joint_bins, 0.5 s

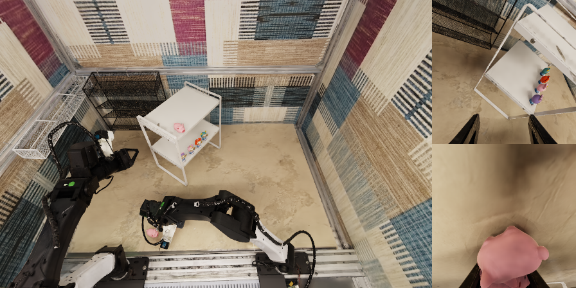R joints 73 129 97 -49 17 -94, 186 117 18, 30 4 -95, 25 96 12, 44. L joints 0 58 60 -31 20 -21, 330 254 299, 81 -32 -48, -7 -88 47, 53. Camera -117 -60 898, 63 -1 -78, -3 -100 -1

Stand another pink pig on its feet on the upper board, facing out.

125 116 129 124 135 158 100 128 128 128 128 128 128 145
